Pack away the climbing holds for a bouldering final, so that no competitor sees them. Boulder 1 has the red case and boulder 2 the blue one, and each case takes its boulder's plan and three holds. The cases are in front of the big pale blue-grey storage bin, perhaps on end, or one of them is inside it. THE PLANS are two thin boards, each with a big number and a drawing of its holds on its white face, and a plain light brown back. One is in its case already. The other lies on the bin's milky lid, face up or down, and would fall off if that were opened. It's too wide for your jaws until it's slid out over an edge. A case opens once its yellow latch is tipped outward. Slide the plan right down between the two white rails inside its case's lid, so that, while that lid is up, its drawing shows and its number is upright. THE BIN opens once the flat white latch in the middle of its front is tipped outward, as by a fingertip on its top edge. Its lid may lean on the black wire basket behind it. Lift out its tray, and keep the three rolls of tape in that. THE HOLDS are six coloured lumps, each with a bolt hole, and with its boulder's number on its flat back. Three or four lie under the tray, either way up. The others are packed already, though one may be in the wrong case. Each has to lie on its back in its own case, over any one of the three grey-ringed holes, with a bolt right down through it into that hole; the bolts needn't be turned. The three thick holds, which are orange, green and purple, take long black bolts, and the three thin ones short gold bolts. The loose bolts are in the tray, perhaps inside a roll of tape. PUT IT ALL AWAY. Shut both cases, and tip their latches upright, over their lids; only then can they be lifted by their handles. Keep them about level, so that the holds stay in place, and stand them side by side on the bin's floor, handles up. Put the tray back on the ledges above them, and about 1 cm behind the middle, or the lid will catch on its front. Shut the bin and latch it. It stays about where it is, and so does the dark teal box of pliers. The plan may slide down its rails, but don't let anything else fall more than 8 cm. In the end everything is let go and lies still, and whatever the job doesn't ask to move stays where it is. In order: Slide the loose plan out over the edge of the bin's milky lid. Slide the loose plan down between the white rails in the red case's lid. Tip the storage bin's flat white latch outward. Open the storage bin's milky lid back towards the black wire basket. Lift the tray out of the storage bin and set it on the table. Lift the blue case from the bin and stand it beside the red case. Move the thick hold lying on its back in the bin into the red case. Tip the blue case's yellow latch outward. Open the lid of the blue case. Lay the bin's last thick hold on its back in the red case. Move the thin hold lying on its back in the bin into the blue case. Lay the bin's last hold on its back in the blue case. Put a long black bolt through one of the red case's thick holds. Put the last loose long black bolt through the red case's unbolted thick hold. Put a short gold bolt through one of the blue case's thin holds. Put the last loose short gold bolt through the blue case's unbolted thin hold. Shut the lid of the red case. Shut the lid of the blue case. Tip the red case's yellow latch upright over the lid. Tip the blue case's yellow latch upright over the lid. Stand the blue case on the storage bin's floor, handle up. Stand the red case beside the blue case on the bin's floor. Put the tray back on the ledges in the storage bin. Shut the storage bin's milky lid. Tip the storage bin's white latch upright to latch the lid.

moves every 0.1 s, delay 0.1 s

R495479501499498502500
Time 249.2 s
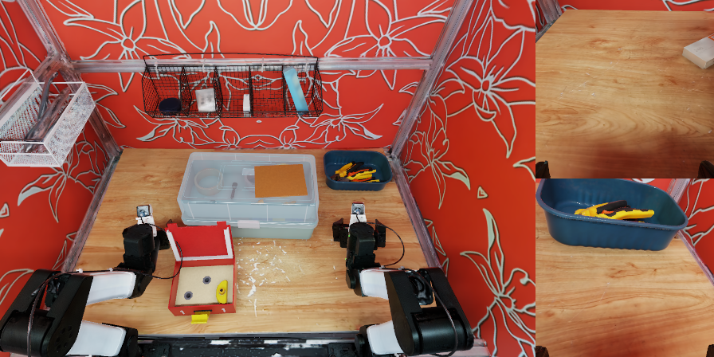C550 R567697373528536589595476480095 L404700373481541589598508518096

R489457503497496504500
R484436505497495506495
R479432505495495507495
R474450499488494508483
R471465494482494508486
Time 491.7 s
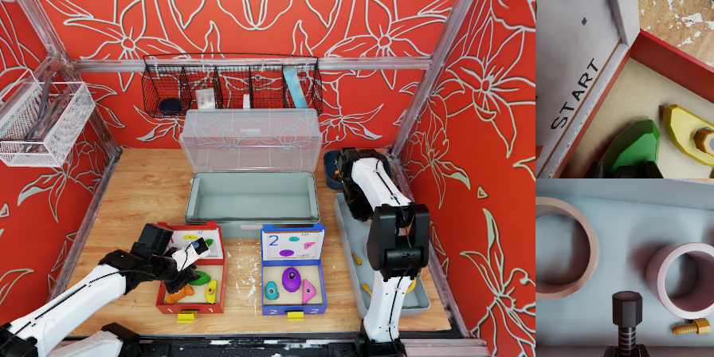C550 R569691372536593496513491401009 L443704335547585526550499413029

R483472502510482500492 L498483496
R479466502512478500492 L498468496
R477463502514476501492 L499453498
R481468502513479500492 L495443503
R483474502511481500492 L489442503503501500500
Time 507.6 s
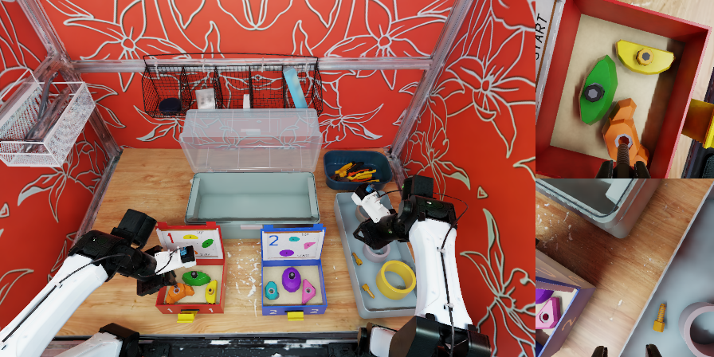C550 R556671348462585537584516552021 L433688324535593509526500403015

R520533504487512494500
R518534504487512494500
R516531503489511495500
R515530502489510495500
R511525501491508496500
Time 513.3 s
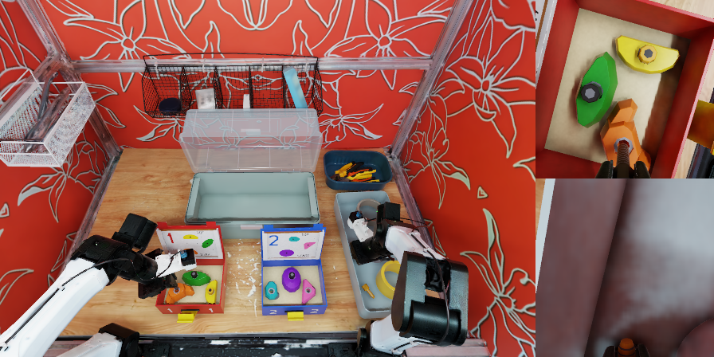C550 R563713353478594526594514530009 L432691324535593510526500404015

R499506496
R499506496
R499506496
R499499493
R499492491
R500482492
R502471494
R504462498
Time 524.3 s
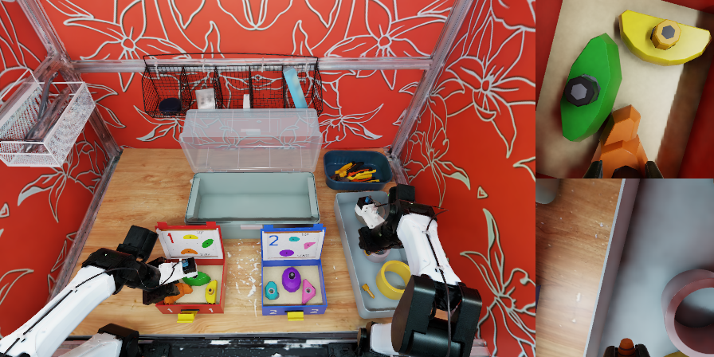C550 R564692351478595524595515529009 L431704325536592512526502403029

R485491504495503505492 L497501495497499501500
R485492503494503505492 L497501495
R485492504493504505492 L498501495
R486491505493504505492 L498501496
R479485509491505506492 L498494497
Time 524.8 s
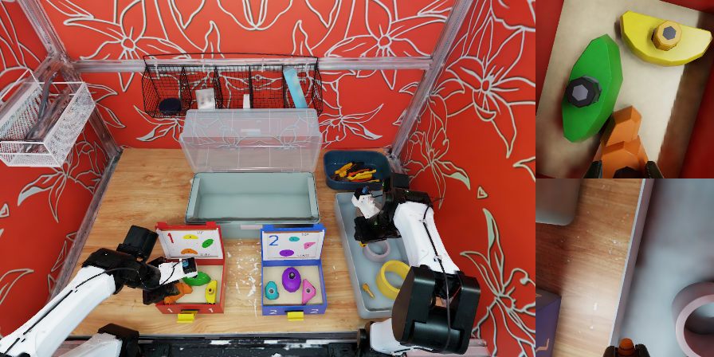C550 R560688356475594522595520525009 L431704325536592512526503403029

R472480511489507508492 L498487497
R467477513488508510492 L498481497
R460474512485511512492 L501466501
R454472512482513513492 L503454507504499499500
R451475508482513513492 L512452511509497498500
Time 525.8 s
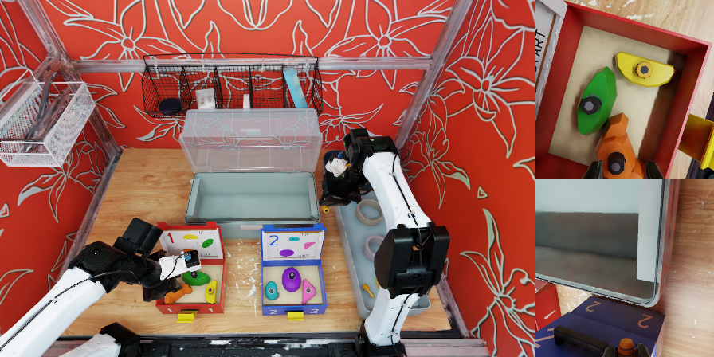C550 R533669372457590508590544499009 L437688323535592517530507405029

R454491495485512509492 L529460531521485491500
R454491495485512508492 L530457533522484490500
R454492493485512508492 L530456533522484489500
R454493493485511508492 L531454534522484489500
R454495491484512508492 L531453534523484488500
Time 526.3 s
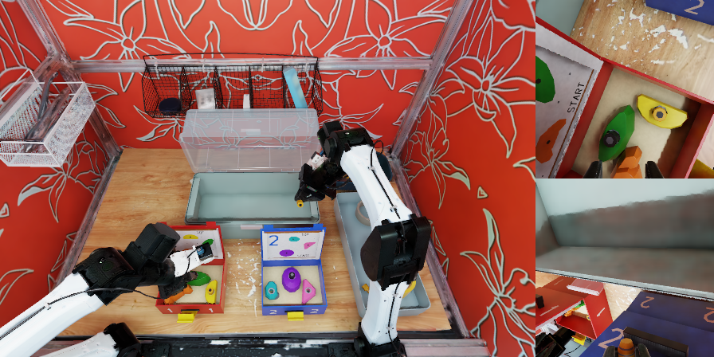C550 R515665372448585502584552482009 L446681327535586536540521411029

R455496491484511508492 L532453533522484488500
R453498491485511509492 L531452532523484487500
R452498492486511509492 L532449532523484486500
R453499492486510509492 L531449531523485486500
R452502492486510509492 L531447531523484486500
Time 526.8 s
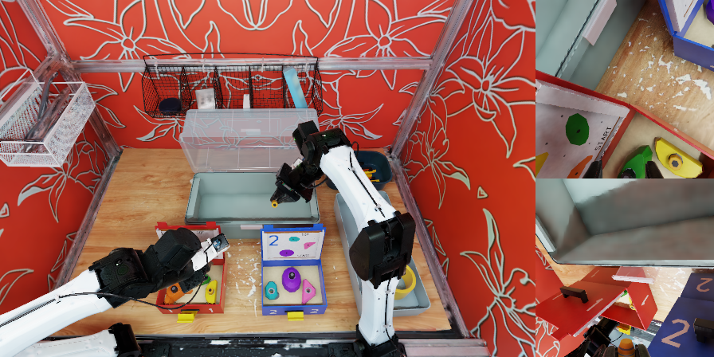C550 R498663369439579496575555464009 L457673333533576555551535421029

R451504492486510509492 L531446530523484485500
R452505492487510509492 L531446528522485485500
R466506494490508506492 L530447528522485485500
R481506498493505504492 L528448527521486485500
R492504502496503502492 L526451525520487485500
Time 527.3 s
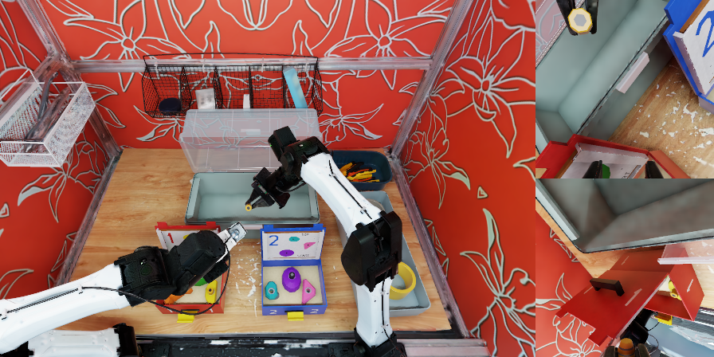C550 R483663366431572492565557449009 L467664339529562573561546436029

R496504501497502501492 L521455522517489486500
R497506500 L516462521514492487500
R497506500 L512469521511494488500
R498506499 L510473519509496489500
R499506499 L509477518507497491500
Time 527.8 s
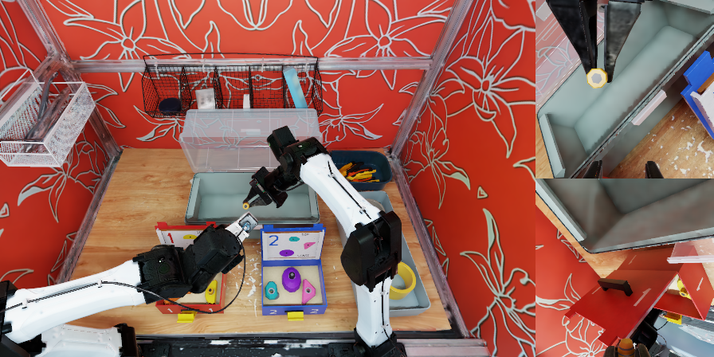C550 R482663367430571493562557446009 L473659344526552581568549446029

R499504498 L508480518507497492500
R499502498 L509481517506498493500
L510482516506499493500
L509482514506499493500
L509480511505500492500
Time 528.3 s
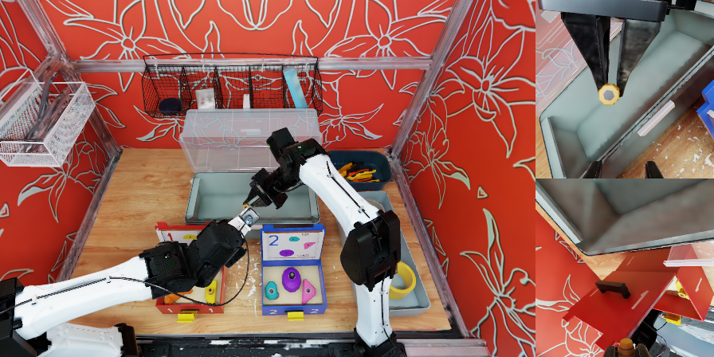C550 R482664367430571492562556445009 L474660348525550583570549449029

L508480509505500493500
L508481508505500493500
L508481507505500493500
L508481507505500493500
L506483506504500494500
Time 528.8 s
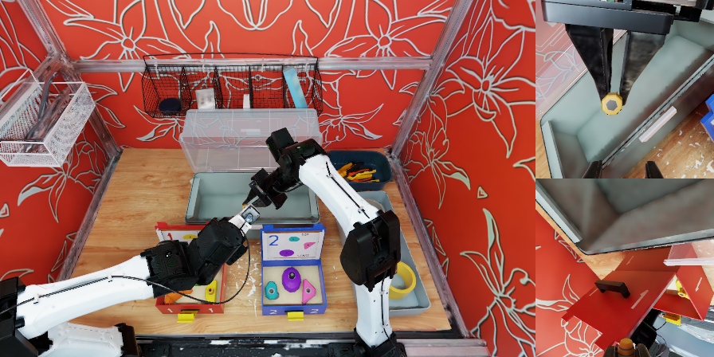C550 R481664366430571492563556446009 L475659349526548584571549450029

L505486505503500495500
L504489503502500496500
L502494501
hold
hold
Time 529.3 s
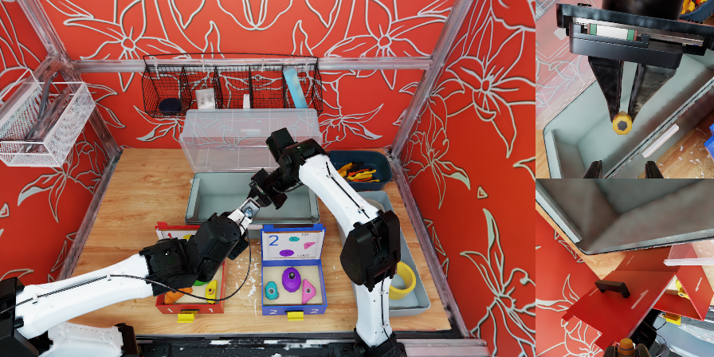C550 R481664366430571492563556445009 L476655351528544585574547452029

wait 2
L505503509
L509504516
L510504519
L509504516
L507502513
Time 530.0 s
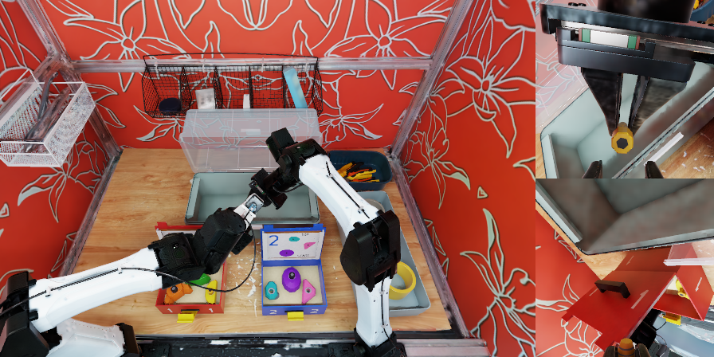C550 R481664366430571492563556445009 L478657356526545585574547452029

L506501512
L506501510
L505501509
L505501508
L504502508
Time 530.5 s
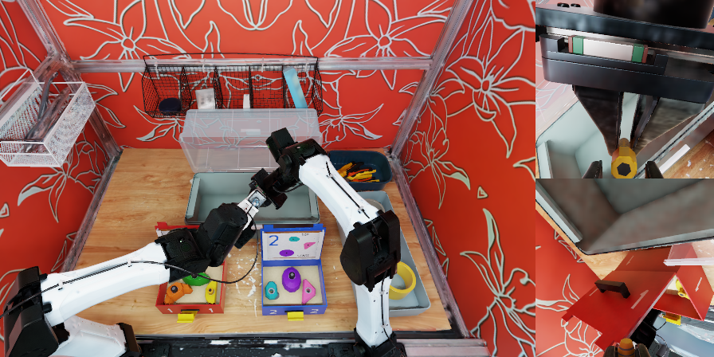C550 R481664366430571492563556445009 L479658360527545585574547452029

L504502508
L503502505
L502502502
hold
L501502500
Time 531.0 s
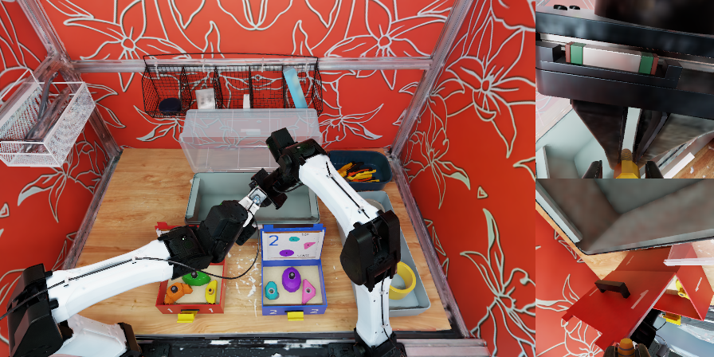C550 R481664366430571492563556445009 L480659362527545585574547452029

L500502500
L500502500
L500502500
L500502500
L500502500500501500471
L500502500500501500471
L499502501500500501486
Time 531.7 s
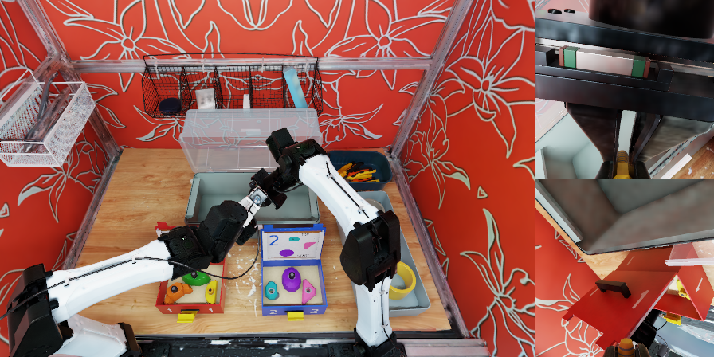C550 R481664366430571492563556446009 L480659362529545585574546451015

L499502500500500501486
L498502500500500501486
L499502500
L499501500
L498501500
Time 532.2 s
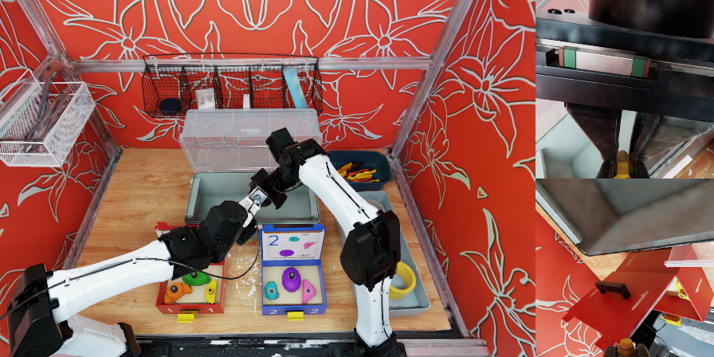C550 R481664367430571492563556446009 L480659362529544585574546451015

L498501500
hold
L498501500
hold
L498501500
hold
L499501500
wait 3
R500499500500500500518
R500499500500500500518
R500499500501500500515
R499499503 L502499498
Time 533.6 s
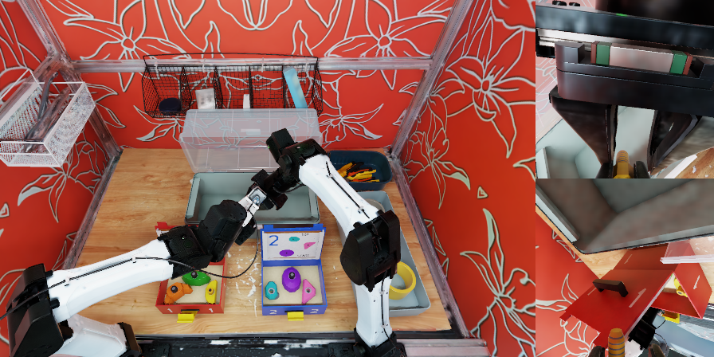C550 R482664366430571491563555445025 L479660363528545585573548451015

R499499503 L503498498
R499499503 L503498498
R511490505 L503498498
R523480506503499499500 L503498498
R533471507503499499500 L502498499
R528475506 L501498500
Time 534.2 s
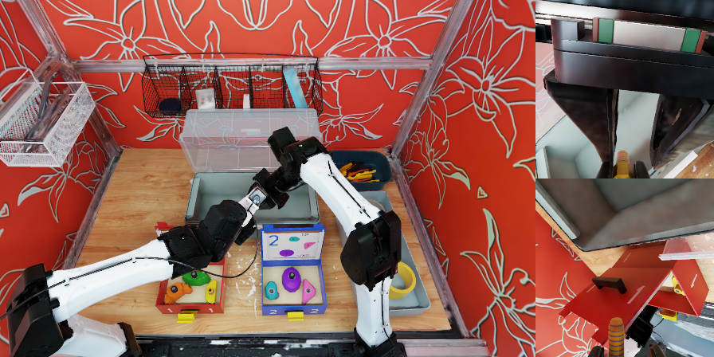C550 R484661366430571492564556447025 L479660363528545585573548451015

R534495504503497495500 L498499491496496497490
R539511502505495492500 L495499482492493496490
R545515504508493490500 L491499475489490495490
R551517506511493489500 L489497475489488494490
R553516506513492488500 L488498476489486494490
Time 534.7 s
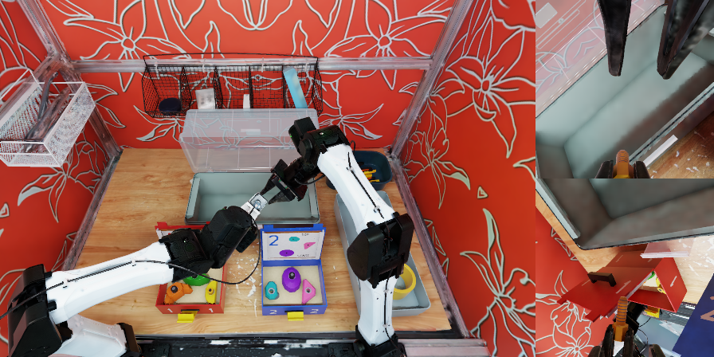C550 R494657367432573493567558453025 L480662358526551582574544449015

R553517504514491487500 L488503476488485495490
R540513504511493490500 L489503482491487497490
R541514503510493489500 L491507483490487497490
R543515503510492489500 L494512482489487498490
R550517503511492487500 L497515479488486498490
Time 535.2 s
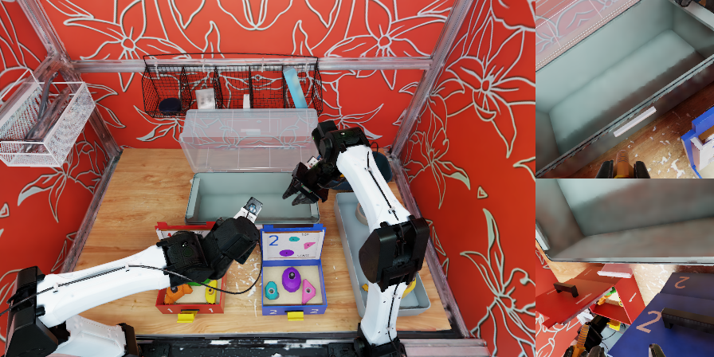C550 R511662369441580499577556469025 L478663348521560577584530454015

R542513503509494489500 L497513484491488499490
R541512500509492489500 L497513485491487499490
R543513498509491488500 L499513485491487499490
R549515496508490487500 L503513482489486498490
R542512498507492488500 L501511485492489499490
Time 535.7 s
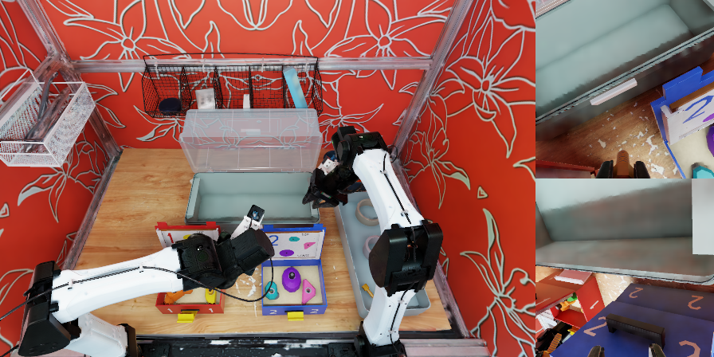C550 R526666368449586502584551482025 L481668340515569571590521461015

R541512494506491488500 L503513484491488499490
R542514487506489487500 L506515483489487499490
R546515482506488485500 L512517480487487498490
R547515478506488484495 L513521479486486499490
R544514475507487483495 L511523479485485499490
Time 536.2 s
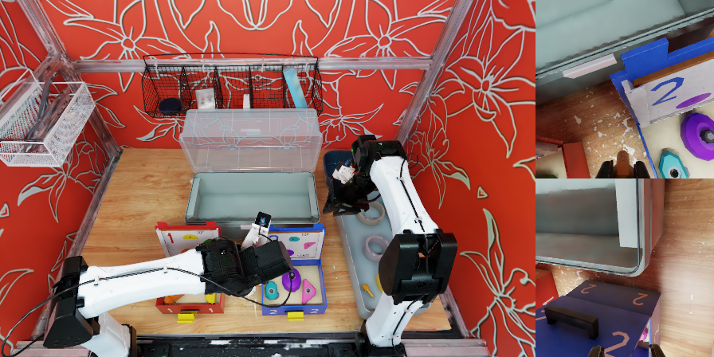C550 R540670363459591504591541496025 L487672334510576564595512470015

R540515473506487483500 L511522480486485499490
R537515470506487483500 L510523483485485500490
R535515469506487483500 L510523485485485500490
R533515469505487484500 L510523488485486501490
R532515468505488484500 L508526489485487501490
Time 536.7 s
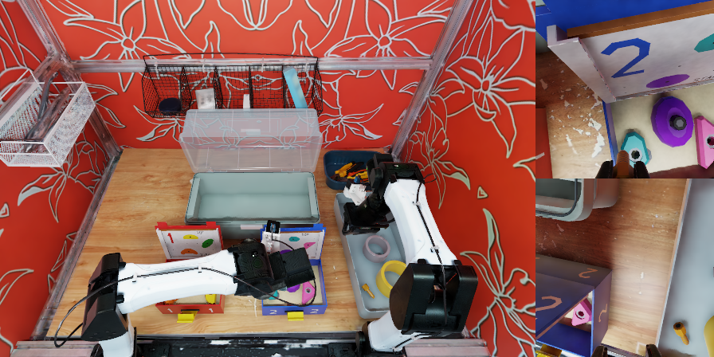C550 R551675350473596505596526514022 L495680328506585552599503484015

R532516468505488483500 L506527491485487502490
R530517468505488483500 L505527491485488502490
R530516468505487484500 L501528495489490503490
R531517469505487484500 L495530497492493504490
R530517469504487484500 L493530499495495504490
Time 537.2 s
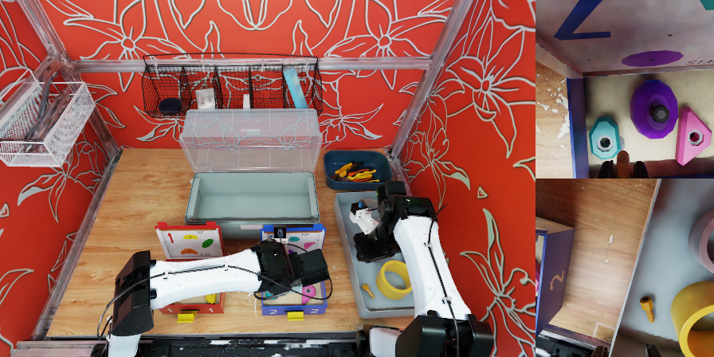C550 R559681335487599510595509531022 L501689325503592540600498496015

R528518470504487485500 L492525500497497504490
R526517474503488486500 L492518501498497504490
R523516478502489487500 L492512501498498505490
R520513484501490489500 L492510501498498505490
R515514492500494491500 L491510501498498506490
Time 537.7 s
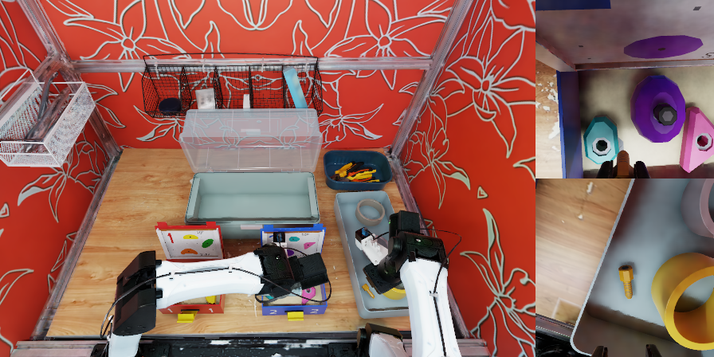C550 R565687322499599517589493545022 L502693325504592538600497497015

R512514497499497494500 L490509501498498506490
R509514501498499495500 L490508501498498505490
R509513502498500496500 L492504500498499504490
R509512502498501497500 L494502499
R508511501498502497500 L497501499
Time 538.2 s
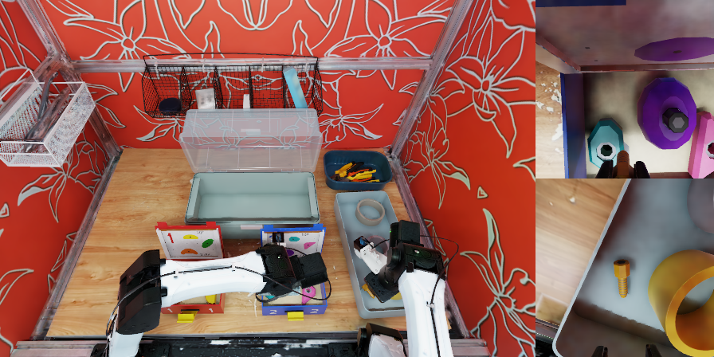C550 R567692321502598518586489550022 L500695325500593537600500499015

R508511501498502497500
R507510500498503497500
R507508500498503497500
R507505500498503498500
R508503500498503498500 L501498500
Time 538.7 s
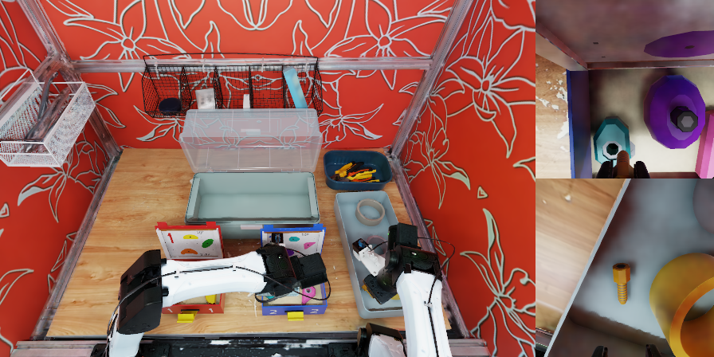C550 R567695321503598518585488551022 L499696325498593536600502499015

R507503499498503498500
R506503499498502498500
R506503498498503498500
R505503498498502498500
R504502498
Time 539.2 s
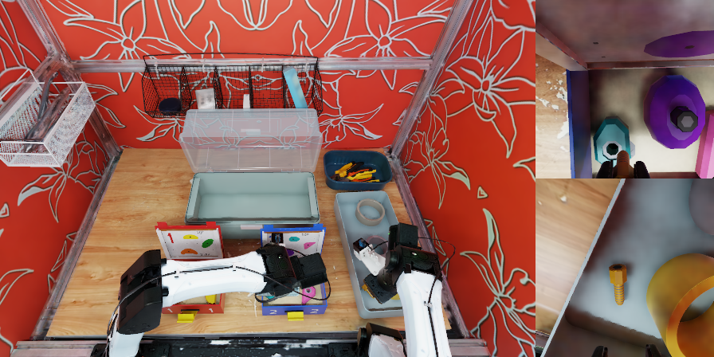C550 R568695321504598518586487550022 L499696325498593536600502499015

R503501499
hold
hold
hold
hold
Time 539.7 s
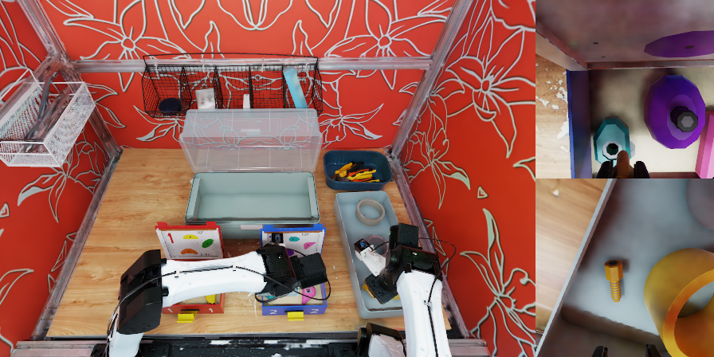C550 R569695321505598517586487549022 L499696325498593536600502499015

hold
R495502503501498506500 L500502500
R492504505502496511500 L499505500500500498490
R493506504503493516500 L495508500
R494506504505490518500 L490510498
R495504503505490514500 L491504499
R493501503505490510500 L495497500501500496490
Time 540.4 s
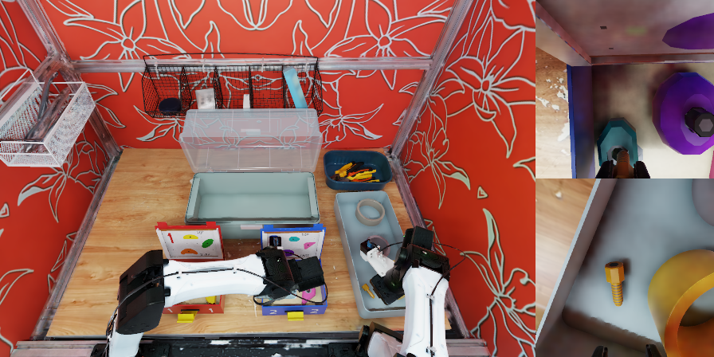C550 R571698321494598517588497548022 L497700324497593536600503499015

R492499503504491506500 L499494501501500496490
R492498502503494504500 L498495501501500497490
R494507506502496504500 L498497501
R496515510502497504500 L497498501
R496523509502497503500 L497497500
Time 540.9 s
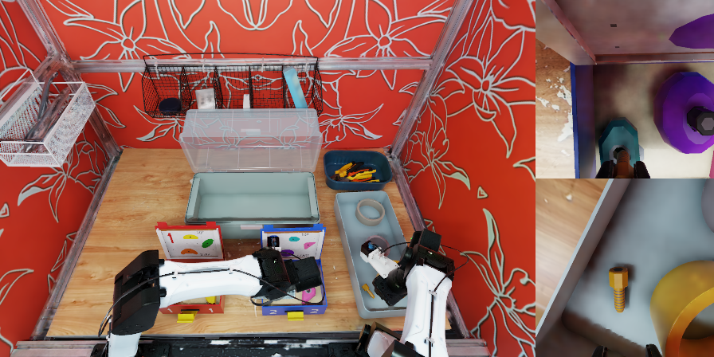C550 R570699321489598519584500554022 L497700324499593536600501499015

R496525509503498503500 L497497500
R495523508504498502500 L498497501
R495519509504498501500 L499498501
R494516508504498502500
R494514507504499502500
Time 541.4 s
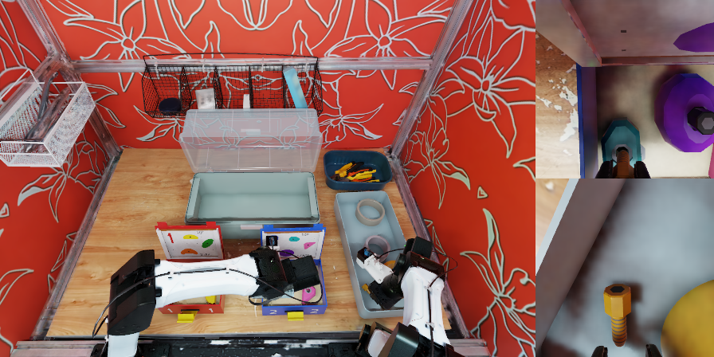C550 R570710322487598517584502554022 L497699324501593537600500499015

R494512505503499502500
R494511504503499502500
R494506504503499502500
R493504503503499502500
R493505503502499502500
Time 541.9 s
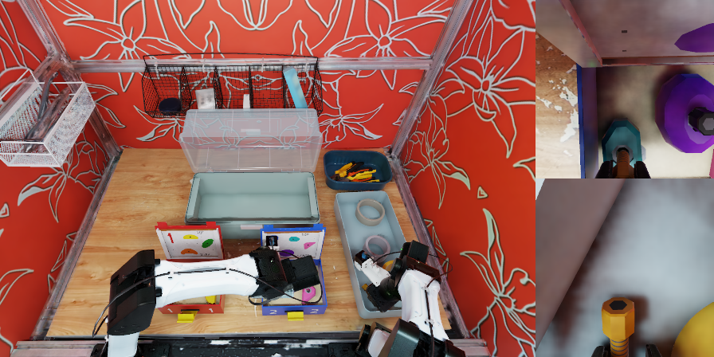C550 R570714322487597518584501555022 L496699324501593537600500499015

R494505503502499503500
R494505503501500503500
R494504503502500503500
R494504503502500503479
R494504503502499503479
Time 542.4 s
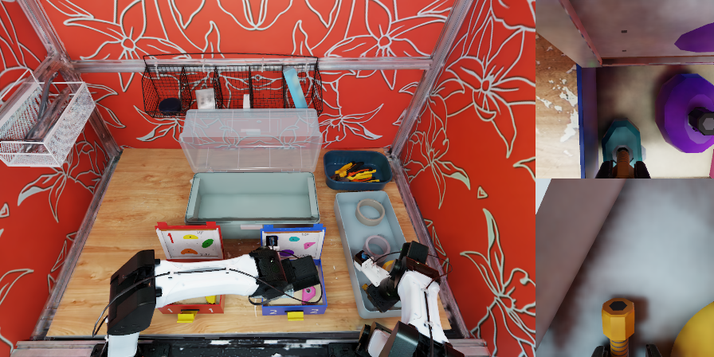C550 R569714322487597519584500555015 L496699324501593537600500499015

R496504503502499501492
R497504503502500501492
R497504503502500501492
R497505503
R497505503
R497505503
R497504503
R496497501
R495490499
R497480500
R498471501
R499464502
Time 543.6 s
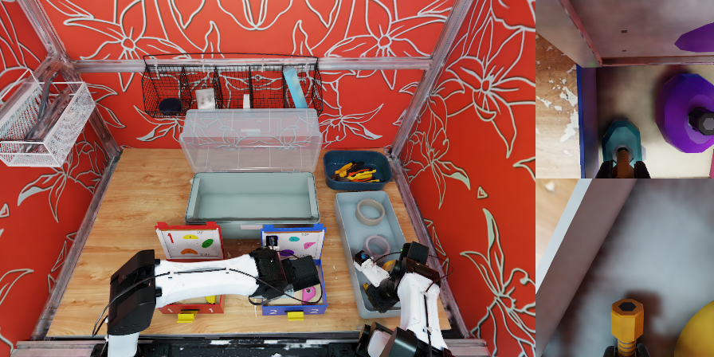C550 R569711322487597520584500555009 L496699324501593537600500499015

R498464500
R496469496
R495479494498499503492
R495483494498498503492
R495483495499498502492
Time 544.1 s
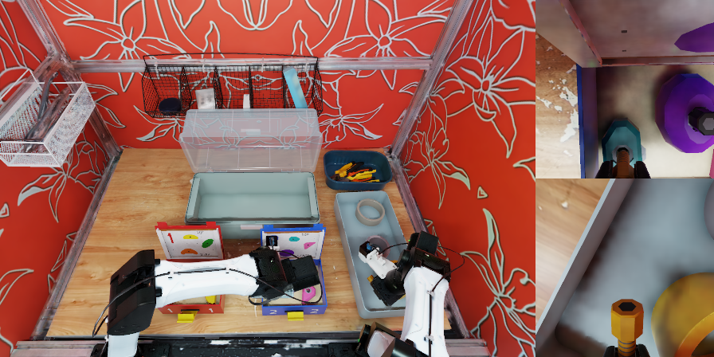C550 R570701323487597521584499554009 L496699324501593537600500499015

R496482497
R497482499
R497484499
R497484499
R498484499
